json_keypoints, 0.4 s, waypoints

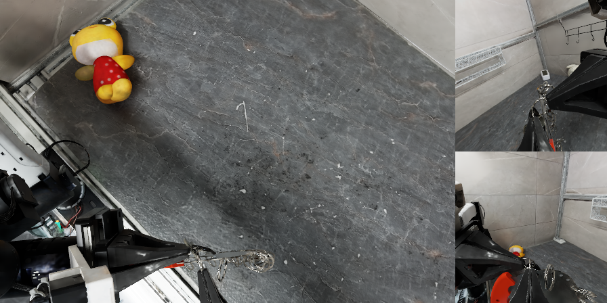R 107 -10 356, 47 88 10, 88 -47 0, 1. L 105 35 348, 77 -64 0, -61 -74 -29, 2. Camera 145 -2 750, 19 18 -97, 70 -71 0
{"right": {"points": [50.6, -115.1, 343.9, 97.9, -4.9, 355.5, 116.4, -14.8, 355.6]}, "left": {"points": [12.1, 111.9, 348.1, 97.9, 27.3, 344.4, 111.4, 43.6, 350.9]}}

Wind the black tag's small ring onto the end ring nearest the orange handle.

{"right": {"points": [56.3, -113.1, 341.0, 107.2, -6.4, 363.8, 124.5, -16.5, 363.9]}, "left": {"points": [7.9, 111.1, 349.3, 91.3, 24.2, 351.0, 104.2, 38.9, 355.0]}}
